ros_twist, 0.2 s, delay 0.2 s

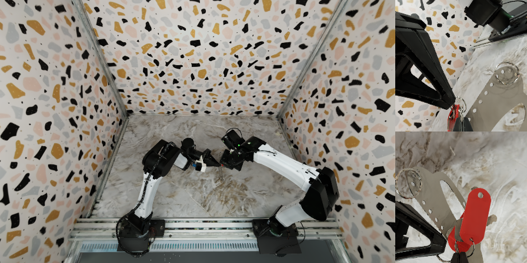R 251 -83 148, 21 22 -95, -39 -87 -29, 2. L 263 -52 126, -46 -89 1, -50 26 -83, 2. Camera -144 77 874, 64 -3 -76, -1 -100 3

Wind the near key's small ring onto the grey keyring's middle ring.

right_twist: {linear: {x: -0.005, y: 0.000, z: -0.009}, angular: {x: 0.00, y: 0.00, z: 0.00}}
right_gripper: {position: 0.000}
left_twist: {linear: {x: 0.005, y: -0.003, z: 0.008}, angular: {x: 0.00, y: 0.00, z: 0.00}}
left_gripper: {position: 0.000}
